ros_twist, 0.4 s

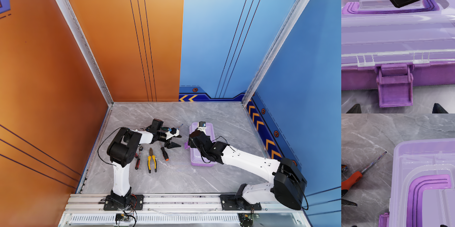R 311 -93 159, 79 7 -61, -1 -99 -13, 71. L 325 4 84, -9 -95 -31, -99 11 -3, 64. Camera -126 57 880, 65 0 -76, 0 -100 0

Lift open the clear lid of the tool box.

right_twist: {linear: {x: -0.001, y: -0.002, z: -0.066}, angular: {x: -0.02, y: 0.01, z: 0.00}}
right_gripper: {position: 0.072}
left_twist: {linear: {x: -0.001, y: -0.001, z: 0.000}, angular: {x: 0.00, y: 0.00, z: 0.00}}
left_gripper: {position: 0.064}
